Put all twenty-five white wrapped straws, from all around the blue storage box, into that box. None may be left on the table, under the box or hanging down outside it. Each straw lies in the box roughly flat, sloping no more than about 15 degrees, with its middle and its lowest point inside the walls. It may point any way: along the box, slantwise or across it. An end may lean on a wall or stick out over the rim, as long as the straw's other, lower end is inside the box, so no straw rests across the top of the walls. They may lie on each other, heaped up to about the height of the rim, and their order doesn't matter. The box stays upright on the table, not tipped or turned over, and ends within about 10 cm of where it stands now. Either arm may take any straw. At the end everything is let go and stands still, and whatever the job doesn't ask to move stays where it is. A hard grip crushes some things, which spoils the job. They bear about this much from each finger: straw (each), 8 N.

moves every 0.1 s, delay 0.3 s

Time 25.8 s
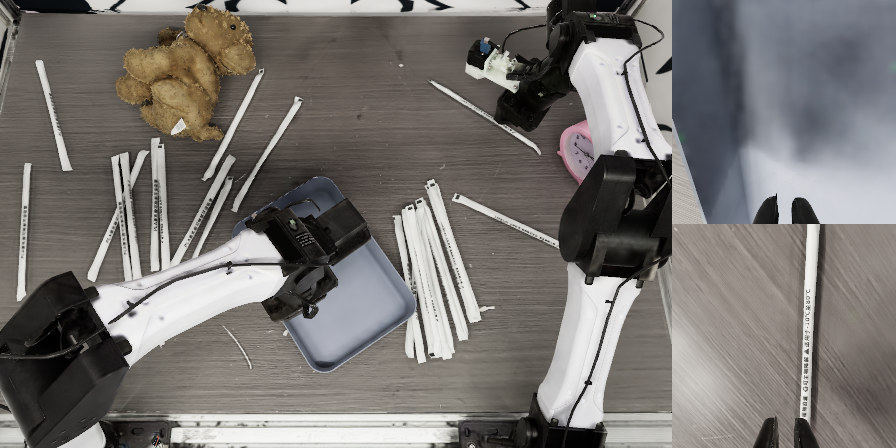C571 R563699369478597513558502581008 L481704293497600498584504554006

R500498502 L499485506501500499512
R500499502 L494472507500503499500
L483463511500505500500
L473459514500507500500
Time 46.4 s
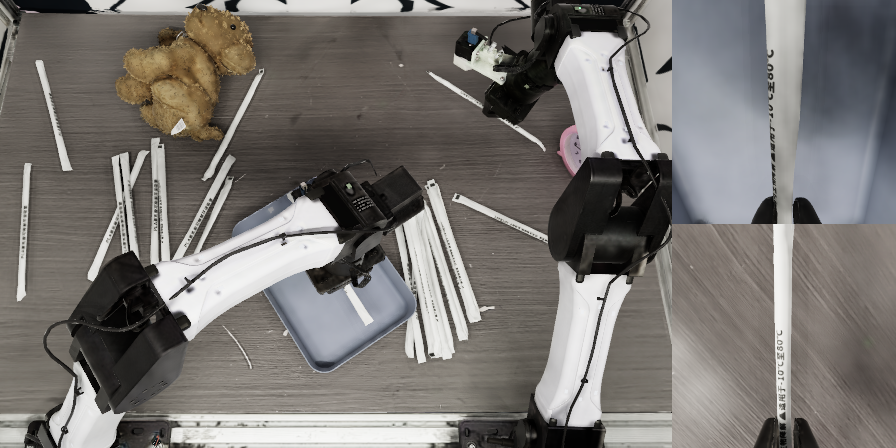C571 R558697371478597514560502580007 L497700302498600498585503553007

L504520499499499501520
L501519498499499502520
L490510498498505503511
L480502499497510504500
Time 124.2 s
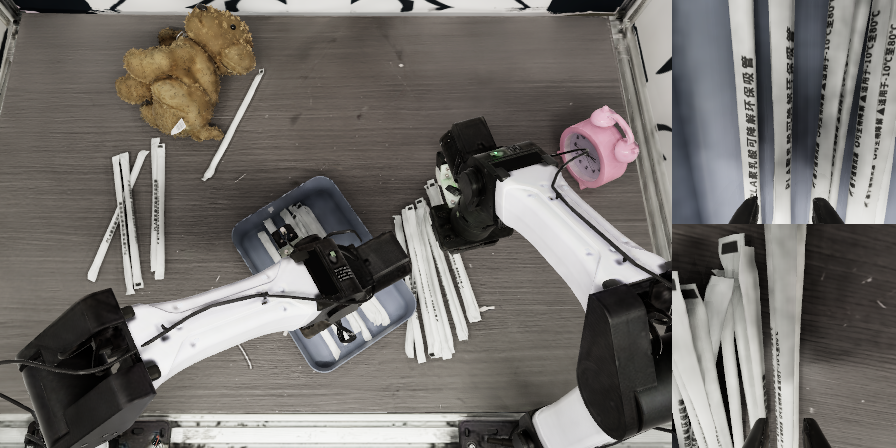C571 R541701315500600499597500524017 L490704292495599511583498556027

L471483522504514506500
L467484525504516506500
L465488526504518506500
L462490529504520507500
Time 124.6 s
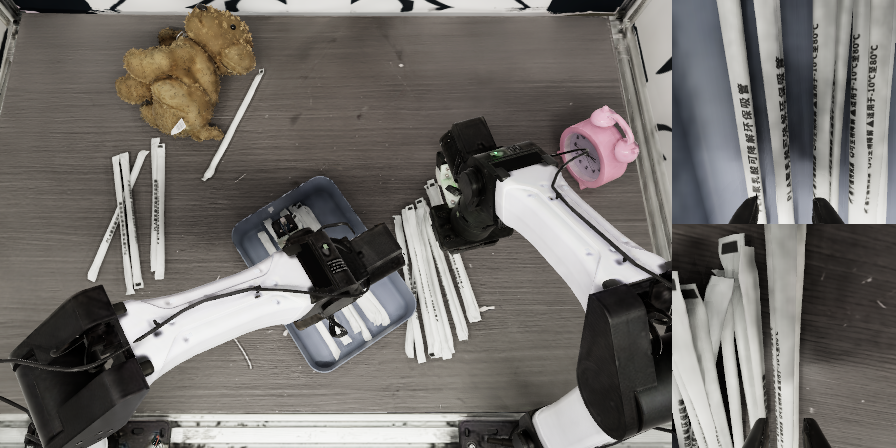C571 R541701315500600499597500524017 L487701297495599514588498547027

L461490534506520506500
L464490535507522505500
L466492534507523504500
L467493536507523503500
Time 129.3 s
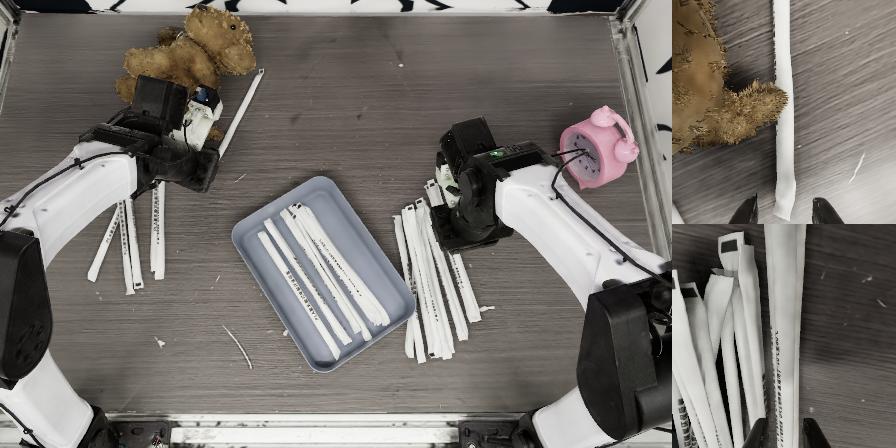C571 R542701315500600499597500524017 L442704349516592537592500460027

L500511498
L500509497
L500506497
L500507497
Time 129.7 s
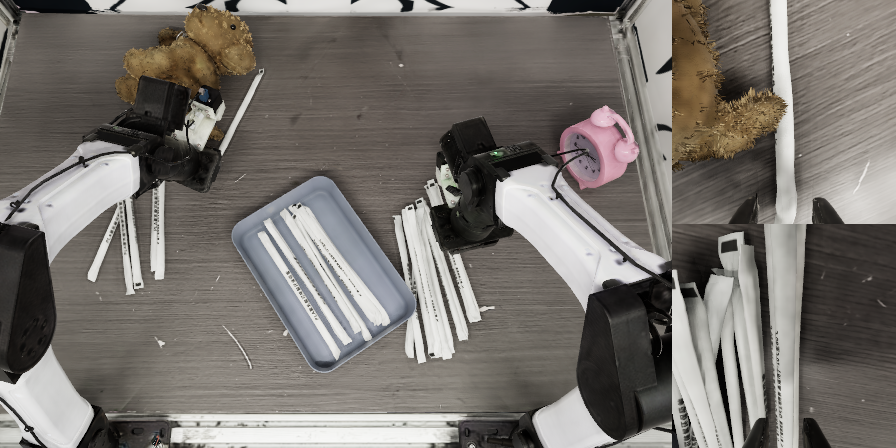C571 R542701315500600499597500524017 L442705350516592536591500459027

L500509497
L500510497
L500511498
L500510498
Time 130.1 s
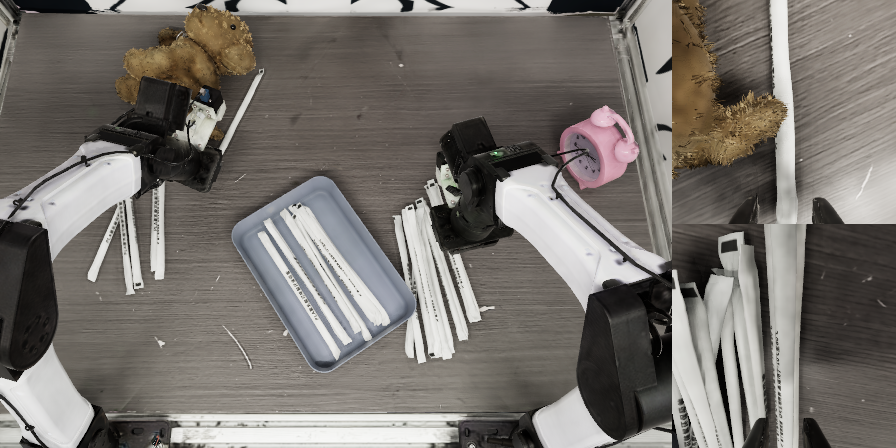C571 R542701315500600499597500524017 L442706350516592537591500459027

L501510498
L501509498
L501509499
L501507498
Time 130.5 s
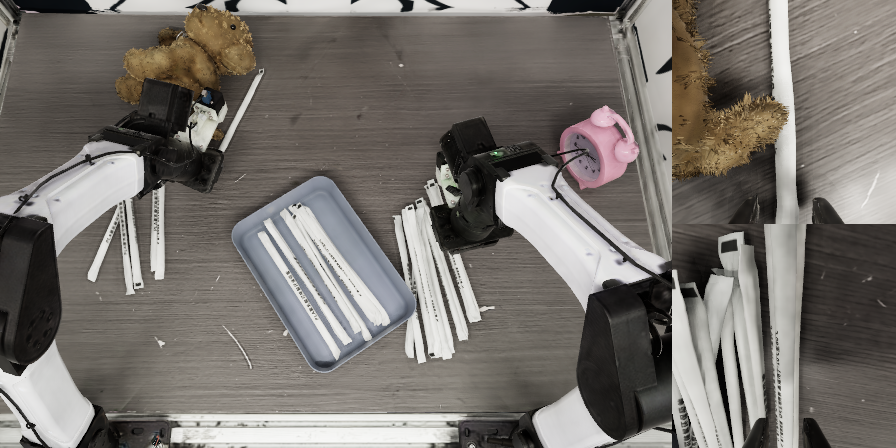C571 R542701315500600499597500524017 L442708351516592536591500459027

L500506497
L500504497
L500504497
L501504497
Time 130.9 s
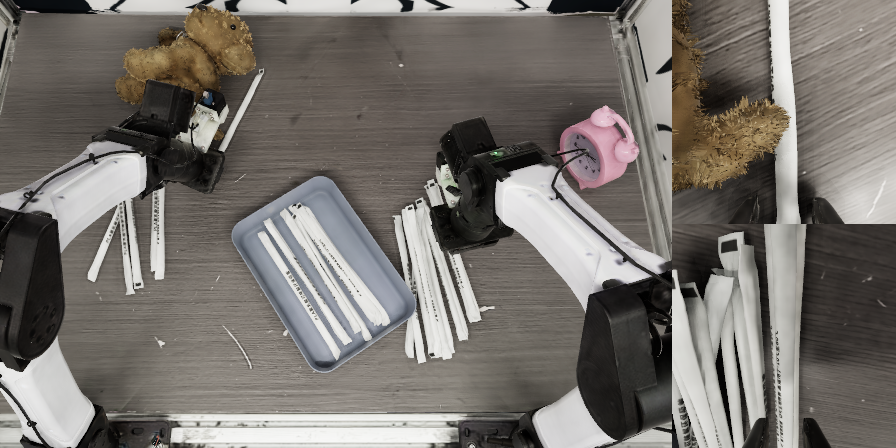C571 R542701315500600499597500524017 L442709351516592536591500459027

L500504497
L500504497
L500504497
L500503497
L500503497
L500503497
L500503497
L500500500500500500500
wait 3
R500503500 L500501500
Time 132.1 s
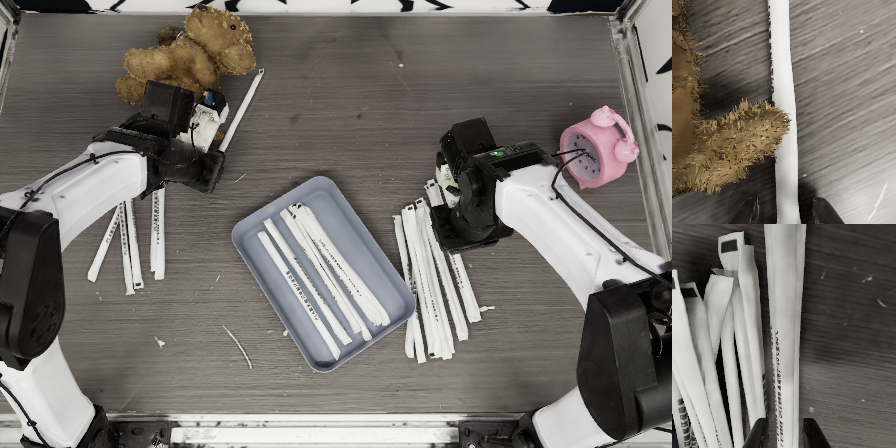C571 R542701315500600499597500524017 L442710351516592537591500459027

R499506500 L500502500
R499512500 L500502500500500500481
R499517501 L500502500500500500481
R498518503 L500502499500500500491
R498517504 L500502498
R498516505 L500502498
R498515503 L500502498
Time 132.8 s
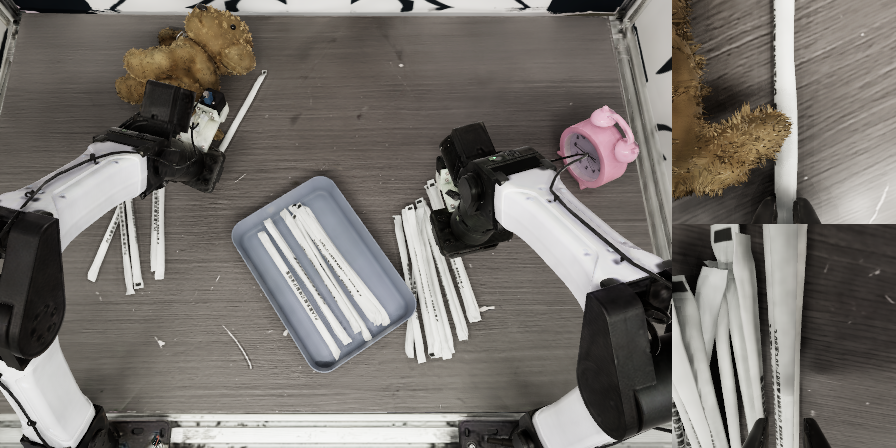C571 R542703314500600498597500524017 L442710352516591537591501459007

R499513502 L503500493
R499512502 L507498488
R499510502 L510489485
R499510501 L512481483
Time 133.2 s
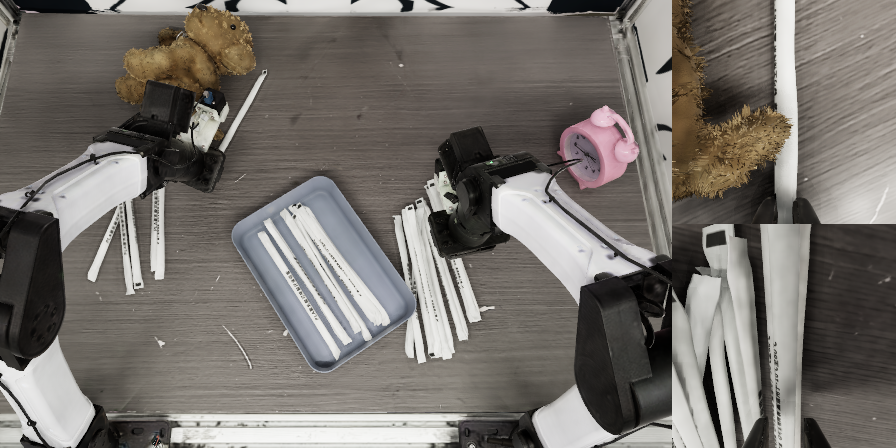C571 R542706315500600499597500524017 L442710352516591538591501459007

R499509501 L513478485
R499509500 L509473490
R499508500 L505470496
R499508500 L504467500503498500500
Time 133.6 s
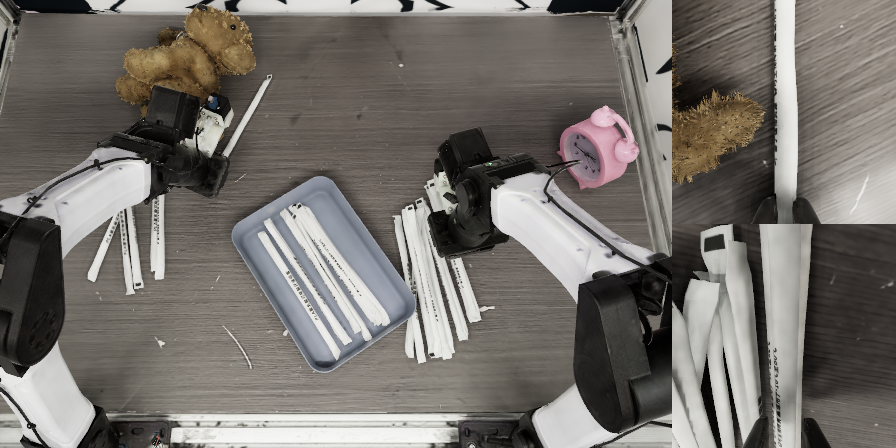C571 R542706315500600500597500524017 L446709348517592535591500458007

R499507500 L505466503504498500500
R499504500 L506466506505498500500
L506466507506498500500
L505466507506498500500
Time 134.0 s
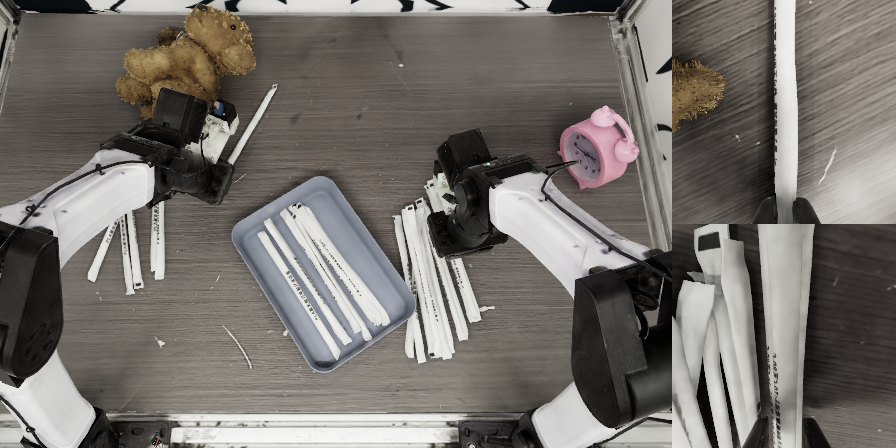C571 R542708315500600499597500524017 L447707344516593532591498458007

L505466507506498500500
L504467509506498500500
L503469509506498500500
L502472509506498500500
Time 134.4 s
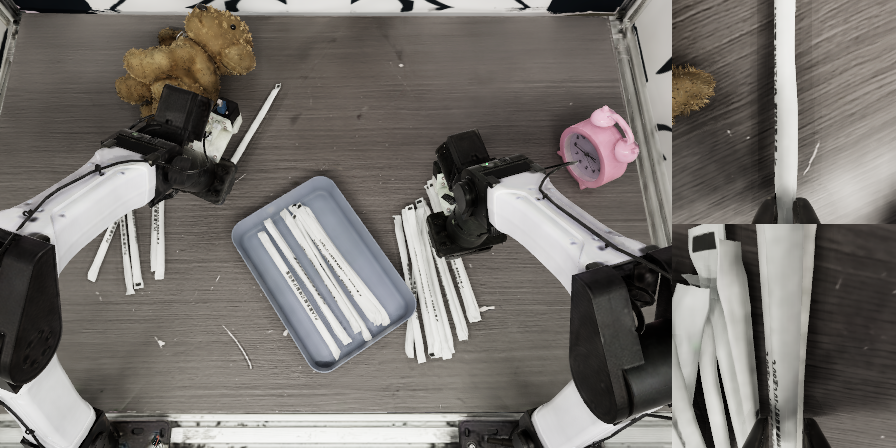C571 R542708315500600499597500524017 L448705344517594531591498458007

L501474508506498500500
L501474509507498500500
L501474509507498500500
L502476509506499499500
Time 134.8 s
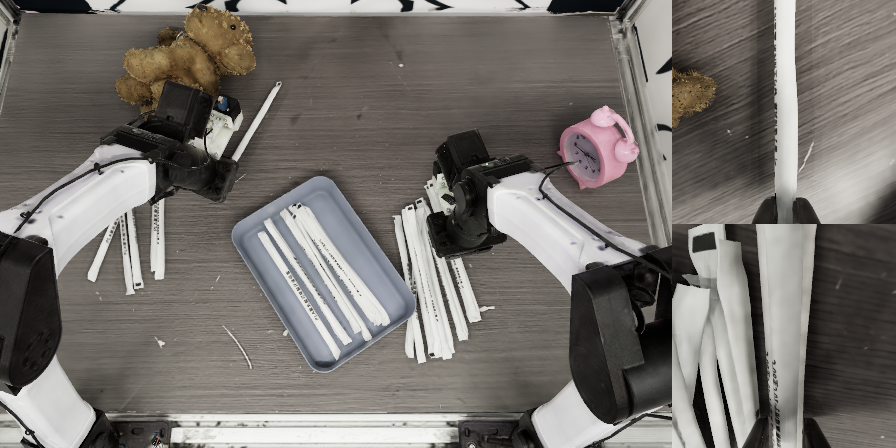C571 R542708315500600499597500524017 L449704344516594531591498458007

L501484506504499499500
L500496502
L499503498
L499505498
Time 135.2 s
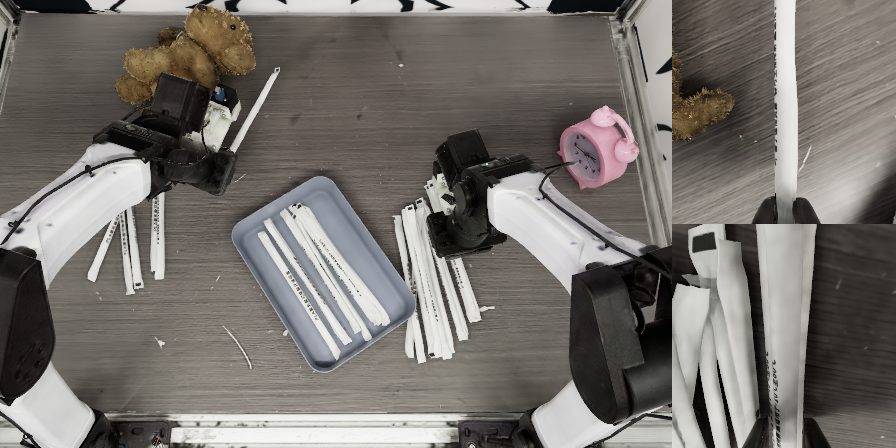C571 R542708315500600499597500524017 L450697346517592536591499459007

L499505498
L499504498
L500504498
L499504498
L499504498
L500504499
L500504499
L500503499
L499503499
L500503500
L500502500
hold
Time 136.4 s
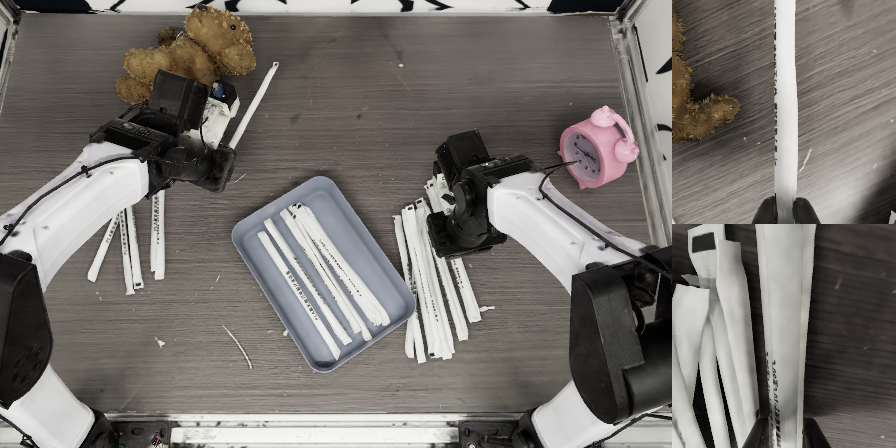C571 R542708315500600499597500523017 L449696346516592537592500460007

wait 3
R500500500500500500492 L503488496500496501500
R500500500500500501492 L507475492500492501500
L514466484500488500500
L519456480502486499500
L520450477504484499500
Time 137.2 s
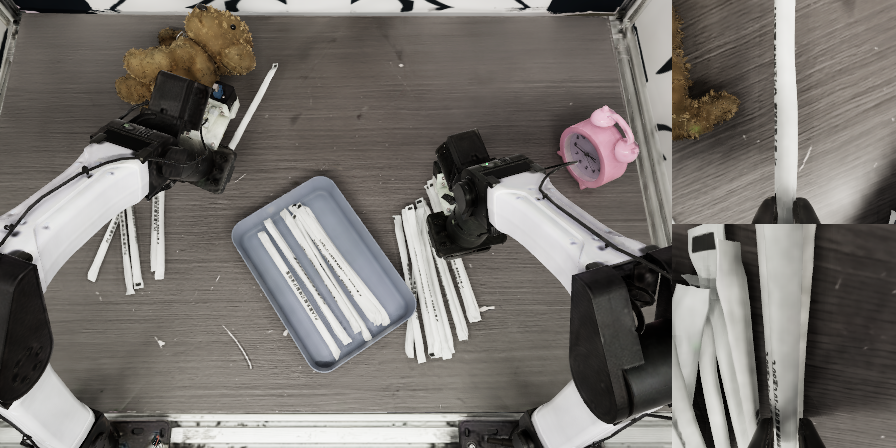C571 R542708315500600499597500523007 L450697345514593535592500462007

L513458483504486499500
L512464481503485499500
L513469477502483500500
L517467472502482500500
